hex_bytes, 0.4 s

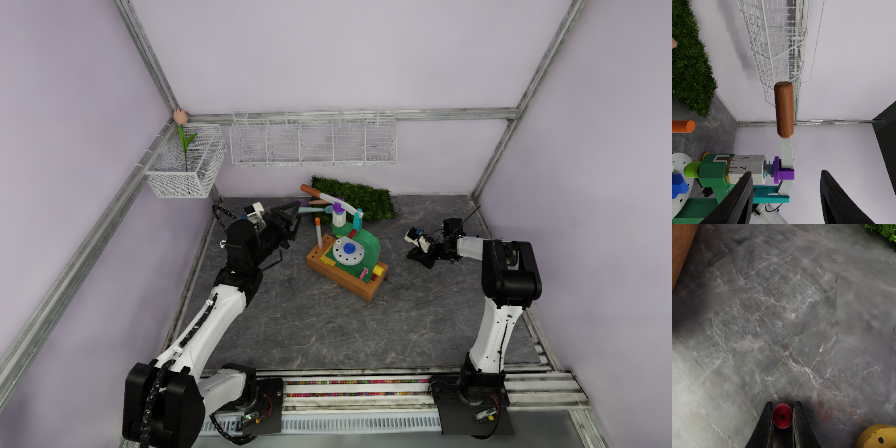R 277 872 557, -62 71 34, 49 0 87, 13. L -106 551 488, 55 1 83, 3 -100 0, 45. Camera 888, 0 78 63, 100 0 0

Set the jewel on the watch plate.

8F685664B8607D0819E3C8008008008008008007E6
